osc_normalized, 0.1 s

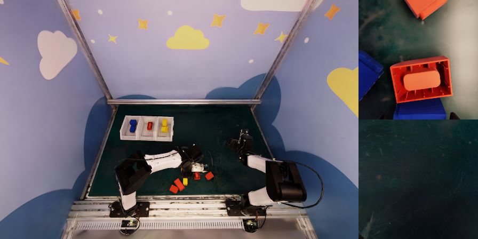R 369 -350 63, 76 -20 -62, -27 -96 -1, 97. L 180 -25 38, -2 -28 -96, -100 7 -1, 54. Camera -113 48 908, 63 -1 -78, -1 -100 0

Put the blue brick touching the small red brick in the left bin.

[0.000, 0.000, 0.000, 0.000, 0.000, 0.000, -0.99, 0.003, 0.001, -0.001, 0.000, 0.000, 0.000, -0.12]
